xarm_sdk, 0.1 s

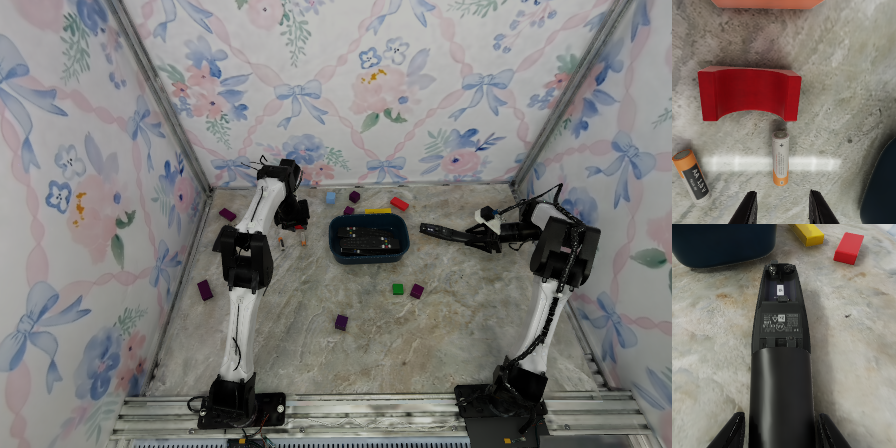R 457 -359 30, 28 82 -50, 94 -33 -1, 39. L 499 183 66, 8 -15 -98, 10 -98 16, 32. Camera -118 68 882, 61 0 -80, -3 -100 -2
right.set_servo_cartesian([456.8, -359.2, 29.9, -179.1, -59.9, 70.1])
right.set_gripper_position(345)
left.set_servo_cartesian([498.6, 183.3, 65.9, 170.7, -3.8, 6.3])
left.set_gripper_position(286)

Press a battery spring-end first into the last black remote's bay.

right.set_servo_cartesian([441.2, -335.7, 115.6, -181.3, -60.1, 70.0])
right.set_gripper_position(0)
left.set_servo_cartesian([498.7, 183.3, 66.1, 170.6, -3.8, 6.3])
left.set_gripper_position(280)
